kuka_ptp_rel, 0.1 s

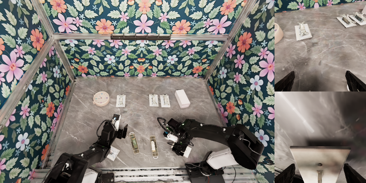R joints 40 83 38 -54 2 -10, 127 -203 26, -11 -12 -99, 77 -64 -1, 86. L joints -27 73 12 33 -1 -2, 292 161 84, 79 -37 -48, -42 -91 1, 91. Camera -108 106 923, 61 -8 -79, -11 -99 2

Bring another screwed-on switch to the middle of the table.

R: GRIP(86.4)
L: GRIP(91.8)
